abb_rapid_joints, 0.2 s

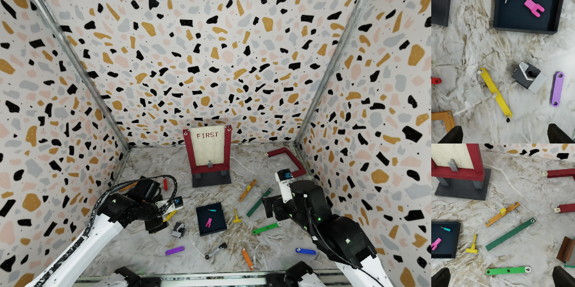R joints 23 49 69 -63 8 8, 223 -233 301, 72 16 -68, 21 -98 0, 93. L joints -25 68 64 -67 5 46, 217 187 183, 25 -23 -94, -93 -33 -17, 76. Camera -43 -27 865, 68 0 -73, -2 -100 -2
T_ROB_R: MoveAbsJ [22.9,49.3,69.1,-62.9,7.7,7.7], vmax, fine, tool0;
T_ROB_R: g_MoveTo 93.2;
T_ROB_L: MoveAbsJ [-25.3,67.8,63.5,-66.9,5.1,46.0], vmax, fine, tool0;
T_ROB_L: g_MoveTo 75.9;

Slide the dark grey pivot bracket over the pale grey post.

T_ROB_L: MoveAbsJ [-32.0,78.3,62.4,-68.1,1.7,62.4], vmax, fine, tool0;
T_ROB_L: g_MoveTo 75.5;
